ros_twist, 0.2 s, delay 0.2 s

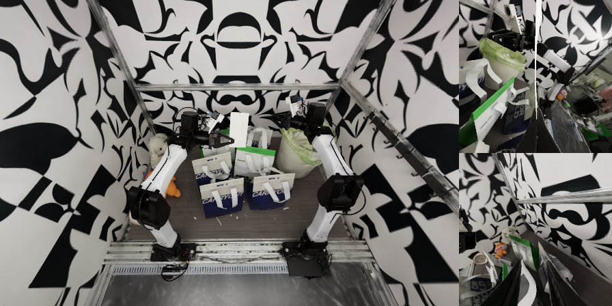R 513 -170 390, 54 82 -17, 77 -57 -29, 38. L 347 41 395, -7 -99 -9, -82 0 57, 0. Camera -118 61 893, 63 -2 -78, -1 -100 1

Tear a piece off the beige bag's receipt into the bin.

right_twist: {linear: {x: -0.187, y: -0.027, z: 0.063}, angular: {x: 0.34, y: 0.40, z: 0.46}}
right_gripper: {position: 0.033}
left_twist: {linear: {x: 0.007, y: -0.167, z: 0.026}, angular: {x: 0.01, y: 0.01, z: -0.34}}
left_gripper: {position: 0.000}
